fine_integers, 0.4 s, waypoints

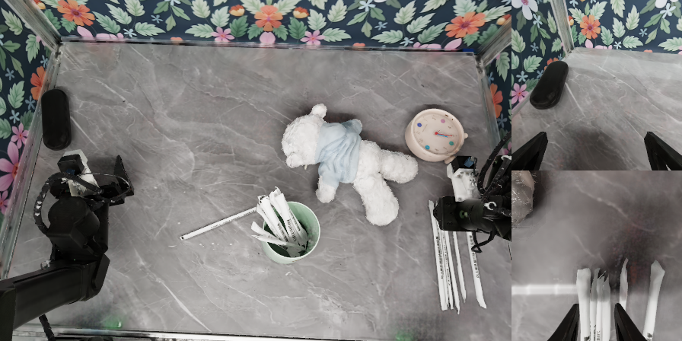R 309 -406 33, 21 -2 -98, 1 -100 2, 34. L 374 354 90, 92 26 -29, 25 -97 -6, 96. Camera 156 0 762, 31 2 -95, 4 -100 -1
30946,-40601,3341,31010,117,3371,3437,37354,35351,8981,-23639,-2528,-17328,9560

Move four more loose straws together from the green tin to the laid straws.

29892,-40189,2599,31321,19,2714,3510,37365,35356,9004,-23632,-2529,-17339,9560
